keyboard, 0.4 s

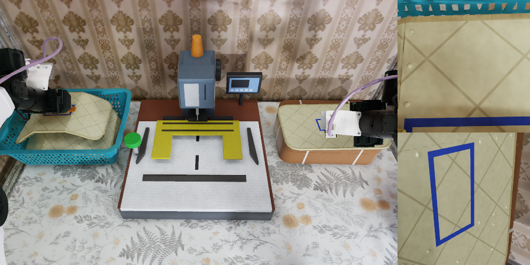R 358 521 481, -1 71 70, 0 -70 71, 0. L -414 545 593, 0 74 67, 100 0 0, 51. Camera 704, -2 75 66, 100 2 0

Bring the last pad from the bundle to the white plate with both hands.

L> a3 x11
